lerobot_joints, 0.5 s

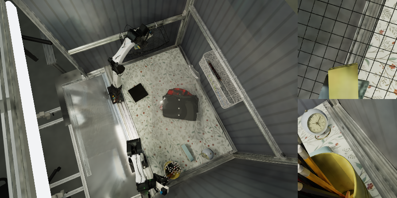R joints -100 63 43 -57 -66 -53, 126 -511 188, 89 -23 -38, -38 -85 -37, 21. L joints 25 108 135 -90 -11 13, 353 508 316, 31 36 -88, 30 -92 -27, 40. Camera 103 -252 1375, 11 27 -96, 93 -37 0
{"right_j1.pos": -100.0, "right_j2.pos": 63.3, "right_j3.pos": 42.9, "right_j4.pos": -56.7, "right_j5.pos": -66.5, "right_j6.pos": -52.8, "right_grip.pos": 22, "left_j1.pos": 25.4, "left_j2.pos": 107.9, "left_j3.pos": 134.7, "left_j4.pos": -89.8, "left_j5.pos": -10.6, "left_j6.pos": 13.2, "left_grip.pos": 42}

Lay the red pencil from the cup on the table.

{"right_j1.pos": -97.5, "right_j2.pos": 61.6, "right_j3.pos": 41.7, "right_j4.pos": -49.7, "right_j5.pos": -65.0, "right_j6.pos": -46.3, "right_grip.pos": 21, "left_j1.pos": 26.4, "left_j2.pos": 109.7, "left_j3.pos": 132.2, "left_j4.pos": -87.1, "left_j5.pos": -11.6, "left_j6.pos": 12.6, "left_grip.pos": 43}
